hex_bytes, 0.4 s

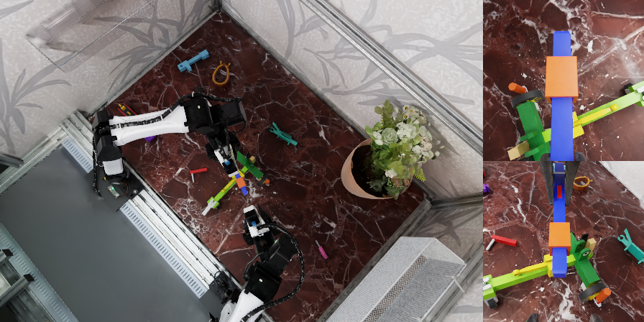R 35 957 59, -28 44 85, 92 -14 37, 31. L -29 966 201, 35 76 -54, -91 13 -40, 14. Camera 1166, 0 98 21, 100 0 0

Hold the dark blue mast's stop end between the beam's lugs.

8028008047FB8007EBAD7800800800800800800FFF
